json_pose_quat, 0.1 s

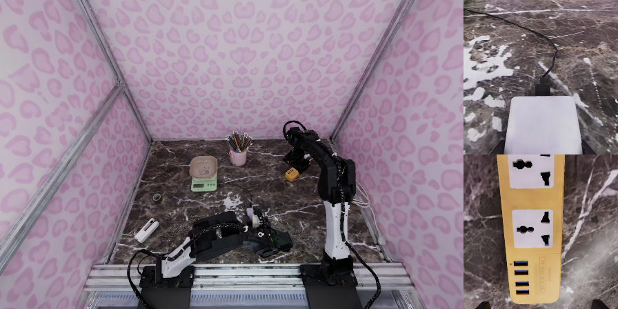R 460 -266 77, 7 -14 -99, -78 -62 3, 72. L 229 -42 19, 87 14 -47, 16 -99 0, 50. Camera -119 50 885, 64 1 -77, -1 -100 -1
{"right": {"position": [0.460, -0.266, 0.077], "rotation": [0.046, 0.899, -0.432, 0.061], "gripper": 0.072}, "left": {"position": [0.229, -0.042, 0.019], "rotation": [0.041, -0.855, -0.068, -0.513], "gripper": 0.050}}

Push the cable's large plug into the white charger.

{"right": {"position": [0.467, -0.265, 0.079], "rotation": [0.034, 0.898, -0.433, 0.075]}, "left": {"gripper": 0.038}}
